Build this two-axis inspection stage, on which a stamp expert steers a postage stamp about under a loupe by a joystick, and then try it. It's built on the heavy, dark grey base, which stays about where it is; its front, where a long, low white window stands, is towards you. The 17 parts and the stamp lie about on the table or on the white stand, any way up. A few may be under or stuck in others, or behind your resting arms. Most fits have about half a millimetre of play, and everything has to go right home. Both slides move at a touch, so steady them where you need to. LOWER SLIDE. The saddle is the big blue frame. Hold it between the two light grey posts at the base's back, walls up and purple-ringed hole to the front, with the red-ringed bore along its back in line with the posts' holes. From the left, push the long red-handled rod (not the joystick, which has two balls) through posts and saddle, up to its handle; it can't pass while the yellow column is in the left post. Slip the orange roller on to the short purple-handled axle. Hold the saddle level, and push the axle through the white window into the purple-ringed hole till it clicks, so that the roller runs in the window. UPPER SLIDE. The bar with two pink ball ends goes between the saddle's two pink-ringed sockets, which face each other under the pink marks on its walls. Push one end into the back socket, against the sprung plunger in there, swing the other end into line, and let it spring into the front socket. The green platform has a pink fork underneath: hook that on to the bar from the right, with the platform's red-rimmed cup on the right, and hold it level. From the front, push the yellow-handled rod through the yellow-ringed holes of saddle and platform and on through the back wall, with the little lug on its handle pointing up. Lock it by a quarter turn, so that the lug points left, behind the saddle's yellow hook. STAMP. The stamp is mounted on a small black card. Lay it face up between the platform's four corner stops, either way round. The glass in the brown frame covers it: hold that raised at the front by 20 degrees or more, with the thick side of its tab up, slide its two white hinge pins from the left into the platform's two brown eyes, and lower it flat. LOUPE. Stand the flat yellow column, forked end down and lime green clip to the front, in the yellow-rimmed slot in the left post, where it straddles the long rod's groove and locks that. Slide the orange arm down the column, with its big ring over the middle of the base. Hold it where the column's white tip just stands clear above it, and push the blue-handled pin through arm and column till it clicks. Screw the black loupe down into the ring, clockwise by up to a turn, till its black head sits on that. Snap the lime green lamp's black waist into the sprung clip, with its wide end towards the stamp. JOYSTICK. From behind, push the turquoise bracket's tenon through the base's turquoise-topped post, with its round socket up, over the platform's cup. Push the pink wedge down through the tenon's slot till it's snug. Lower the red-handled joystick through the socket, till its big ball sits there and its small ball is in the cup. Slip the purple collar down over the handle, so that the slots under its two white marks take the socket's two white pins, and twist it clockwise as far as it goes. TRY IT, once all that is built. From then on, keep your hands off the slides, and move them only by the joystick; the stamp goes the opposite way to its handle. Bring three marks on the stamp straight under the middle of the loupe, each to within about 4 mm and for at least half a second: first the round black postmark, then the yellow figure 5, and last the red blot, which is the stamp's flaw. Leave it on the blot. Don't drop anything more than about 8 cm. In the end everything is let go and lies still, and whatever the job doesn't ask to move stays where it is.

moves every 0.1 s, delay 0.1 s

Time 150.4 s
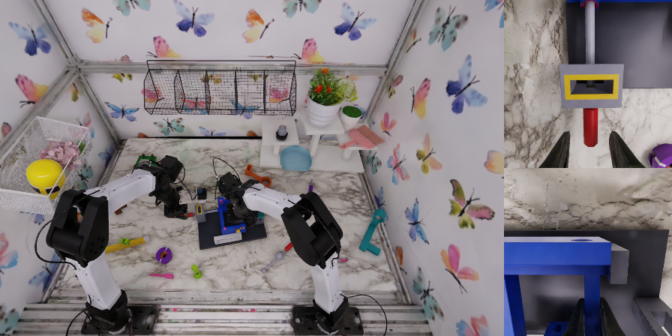C550 R493710363494597524598501519012 L442705364523597504519500402040

L500490499502500497500
L499491500502500497500
L499492500
L499497499
L500501498
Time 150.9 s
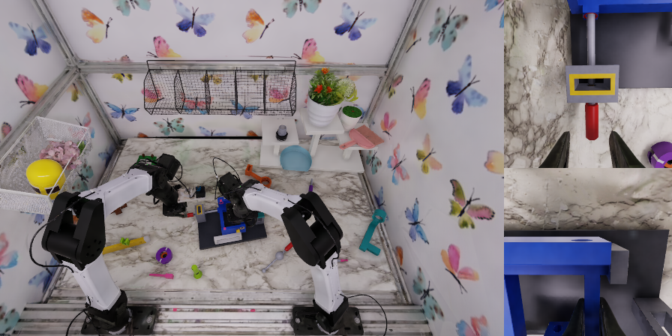C550 R493710363494597524598501519012 L442702364526596507519502402040

L500503498
L499503498
L499503498
L500503498
L500503498
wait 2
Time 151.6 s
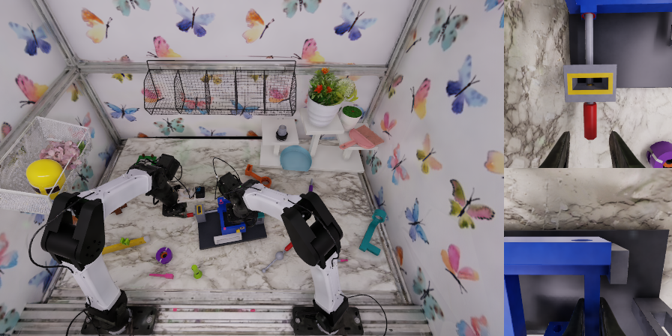C550 R493710363494597524598501519012 L442702364526596506518501402040

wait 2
L500504501
L500508501499499500500
L503512506501499500500
L506515509503500499500
L508516512504500499500
L507515511503499499500
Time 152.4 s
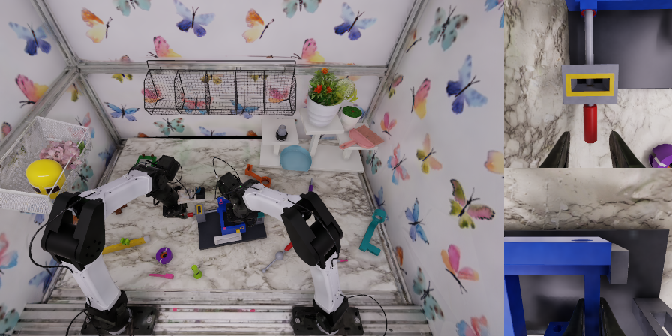C550 R493710363494597524598501519012 L442704364527596507518502402040

L505514507501499500500
L504514502499499500500
L504515498497500501500
L503516496496500501500
L503516495496500501500
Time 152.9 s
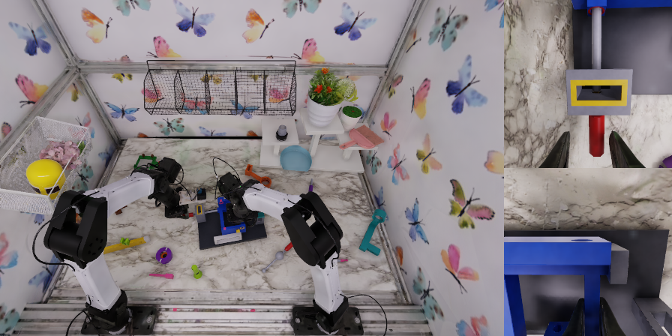C550 R493710363494597524598501519012 L443707365527596509519503402040

L503514496496499501500
L503511498
L503509499
L503508500
L503507500
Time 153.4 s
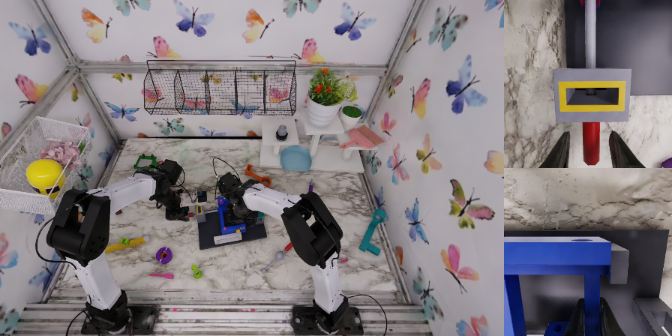C550 R493710363494597524598501519012 L443709364526596506519501402040

L503508500
L503506500
L502503501
hold
hold
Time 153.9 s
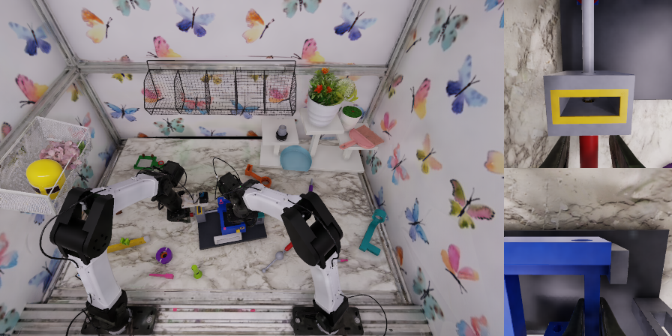C550 R493710363494597524598501519012 L444711364526596505519499402040

L500499501501500500495
L500500501501501500495
L500500501501501500495
L500500500500501500495
L499500500500500501495
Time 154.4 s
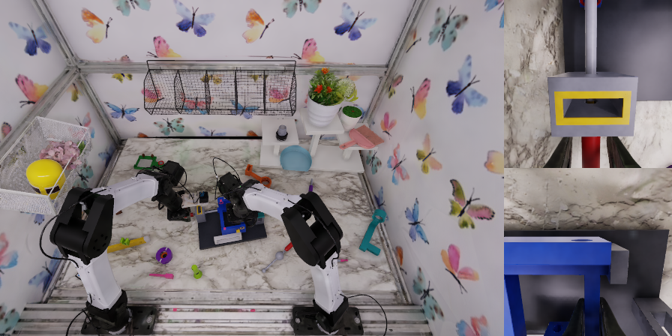C550 R493710363494597524598501519012 L444711364526596505520500402034

L499500500500500501495
L499500500500500500495
L499500500500500500495
L499500501500500500495
L499500500500500500495
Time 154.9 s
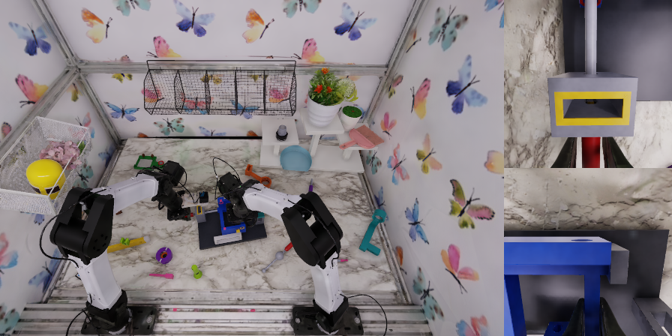C550 R493710363494597524598501519012 L444711364526596505520500402026

L499500501500500500495
L499500501500500500495
L500500501500500500495
L500500501501500500495
L500500501501500500495
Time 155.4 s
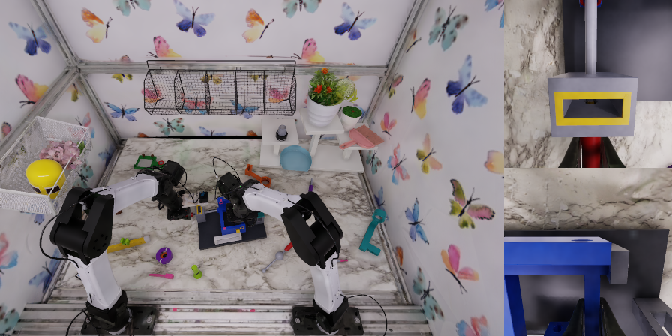C550 R493710363494597524598501519012 L444711364526596505520500402018

L500499501500500500495
L499500500500500500495
L499500500500500500495
L500500500500500500495
L500500500500501500508
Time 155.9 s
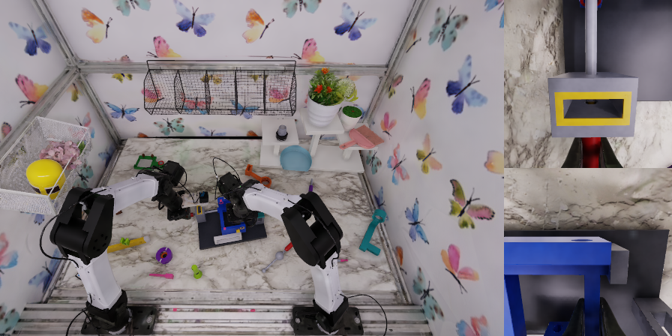C550 R493710363494597524598501519012 L444711364526596505520500402015

L500500499
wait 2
L503499501
L506498503501500499500
L506498503
L508497504501500498500
L511496505502501497500
L512496505502501497500
L514495505502501497500
L517495506502501496500
L518494507503501496500
L520494507503501495500
